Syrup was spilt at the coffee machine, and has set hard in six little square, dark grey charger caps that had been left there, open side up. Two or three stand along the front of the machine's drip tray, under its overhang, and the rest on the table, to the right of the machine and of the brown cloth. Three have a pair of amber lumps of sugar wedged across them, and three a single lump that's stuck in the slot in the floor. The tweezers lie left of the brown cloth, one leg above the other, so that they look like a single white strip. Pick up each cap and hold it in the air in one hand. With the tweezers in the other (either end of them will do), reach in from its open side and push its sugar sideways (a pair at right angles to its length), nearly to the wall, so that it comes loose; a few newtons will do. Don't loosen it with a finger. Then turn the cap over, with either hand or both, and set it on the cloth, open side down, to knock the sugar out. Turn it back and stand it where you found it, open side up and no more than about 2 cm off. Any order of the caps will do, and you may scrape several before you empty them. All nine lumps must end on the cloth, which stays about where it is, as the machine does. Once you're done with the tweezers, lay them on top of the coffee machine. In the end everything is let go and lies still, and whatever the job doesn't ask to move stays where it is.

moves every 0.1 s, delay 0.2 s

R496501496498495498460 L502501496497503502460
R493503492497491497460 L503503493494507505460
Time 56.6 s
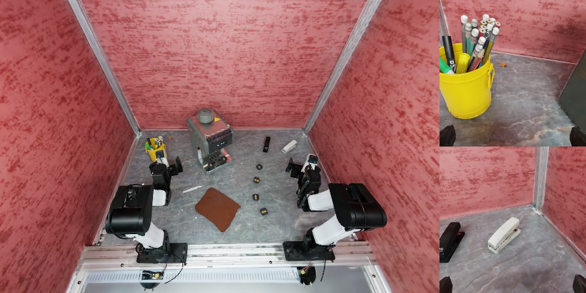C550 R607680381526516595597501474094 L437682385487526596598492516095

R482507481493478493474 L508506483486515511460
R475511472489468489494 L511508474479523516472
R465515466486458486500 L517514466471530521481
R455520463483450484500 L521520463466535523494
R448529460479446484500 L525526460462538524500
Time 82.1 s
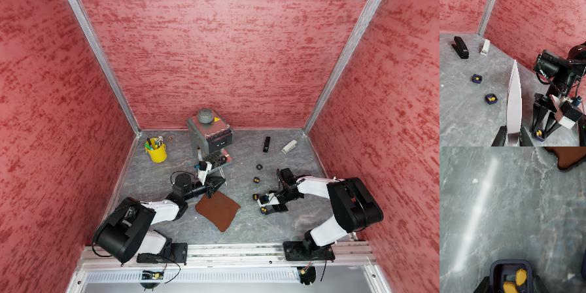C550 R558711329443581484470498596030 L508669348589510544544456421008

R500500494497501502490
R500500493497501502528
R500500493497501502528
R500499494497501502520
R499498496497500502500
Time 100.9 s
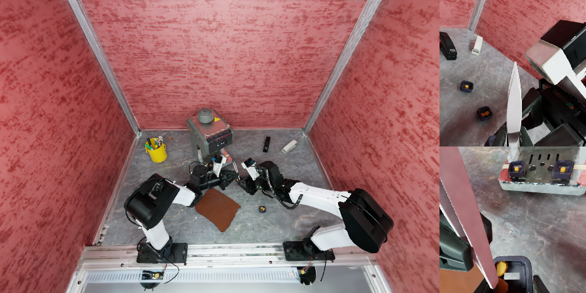C550 R527686355435561545567519572030 L523672358592511538539453421008

R497501496 L498503503
R498500498 L499503503
L499502501
L499502501
hold
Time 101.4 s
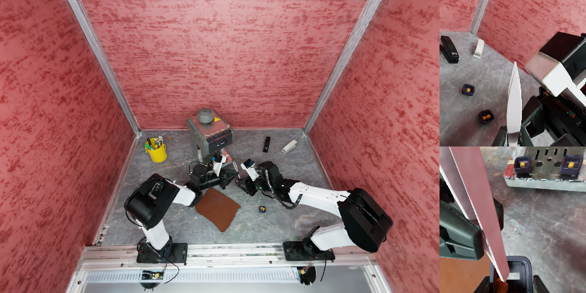C550 R527687354433562541565521573030 L523672359591510540540453421008

hold
hold
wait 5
R499504500501501500490 L496498495
R499510499501502500490 L492494492
R507513497501511497490 L479492482502501503492
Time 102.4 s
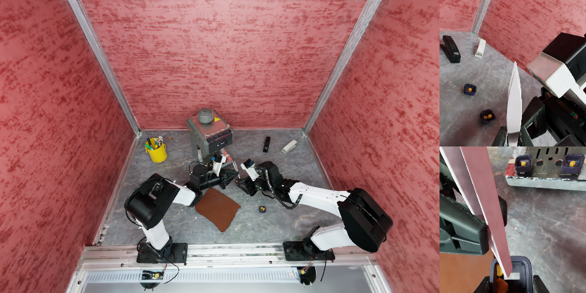C550 R526687353433562541565521573030 L523672359591511541541453422008

R515515494500519495490 L467490473505502507492
R528517490500532492490 L463493472507503509492
R539513491501543491490 L466499473506504511492
R548514491501550489490 L477509478503505511492
R556517493500555487490 L484515481500505510492
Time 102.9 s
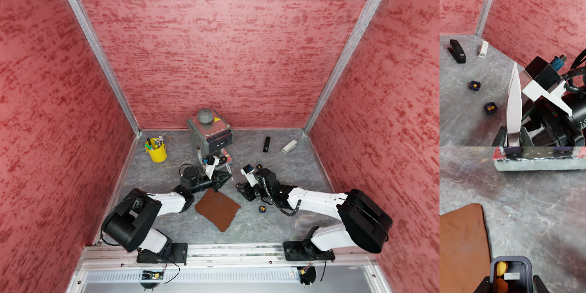C550 R528693350441566546572518567030 L515667353590512543544458420008

R558520494500554487490 L492515486498505507492
R558519494501551487490 L496512489498504504492
R547523498503541490490 L498508491499503502492
R538526500504533493490 L498504493
R528523501505522496490 L499502494
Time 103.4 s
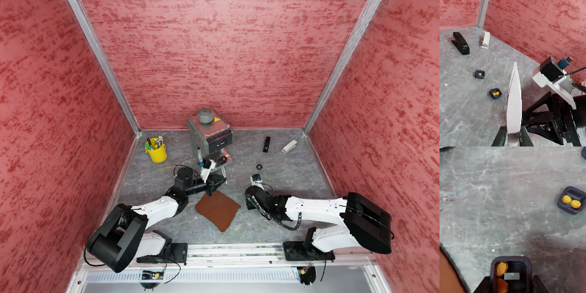C550 R541700344486574566598504517030 L508669349589519541545465418008

R520517502505514498490 L499501494
R514510502505509499490 L499500495
R511508502505506499490 L499500497
R510508502504505499490
R510508501504504499490
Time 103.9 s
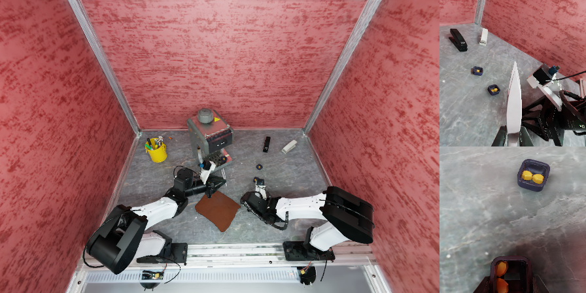C550 R546709344502574567600499498030 L508670347590520539544465417008

R510506501504504499490
R510504501504504498490
R510502501504504498490
R510501501503504498490
R510501501503503498525
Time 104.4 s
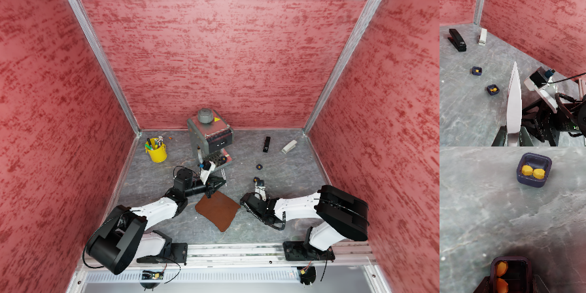C550 R546711344502574568600500497030 L508670347590520539543465417008

R511501500503503497525
R510501500503503497518
R507500500502502498500
R503500500
hold
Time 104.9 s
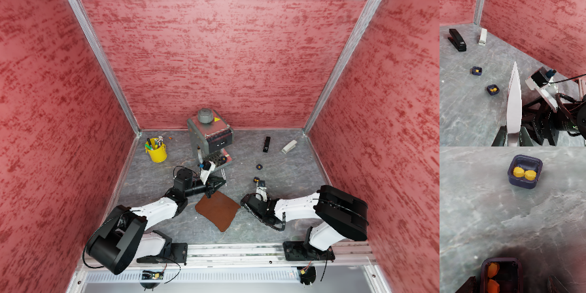C550 R548711344505572569600499495053 L508670347590520539543465417008

R500492498
R500484496
R499470494
R498457493
R498458497500497501500
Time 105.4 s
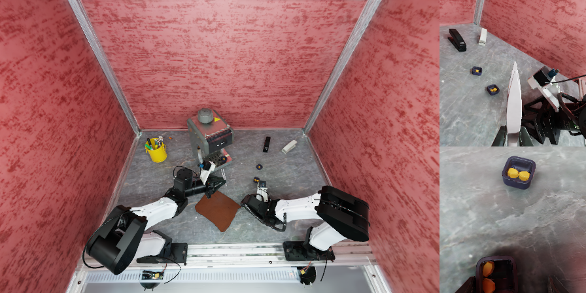C550 R549710343506571570600497494053 L508670347590520539543465417008

R502466499499494499500
R509485507498483497500
R510496516497472496500
R510504525497459497500
R501505529498448499500
